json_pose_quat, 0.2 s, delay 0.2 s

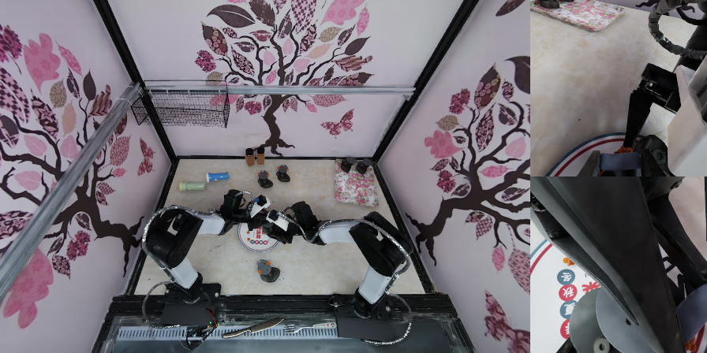R 258 24 52, 17 78 -61, 97 -23 -1, 55. L 291 47 100, 25 -88 -41, -95 -31 9, 29. Camera -145 37 903, 63 4 -78, 7 -100 1
{"right": {"position": [0.258, 0.024, 0.052], "rotation": [0.279, -0.704, -0.555, -0.344], "gripper": 0.055}, "left": {"position": [0.291, 0.047, 0.100], "rotation": [0.349, 0.694, -0.472, 0.416], "gripper": 0.029}}

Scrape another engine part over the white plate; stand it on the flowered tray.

{"right": {"position": [0.247, 0.036, 0.060], "rotation": [0.301, -0.682, -0.568, -0.348], "gripper": 0.014}, "left": {"position": [0.316, 0.016, 0.096], "rotation": [0.393, 0.643, -0.488, 0.440], "gripper": 0.000}}
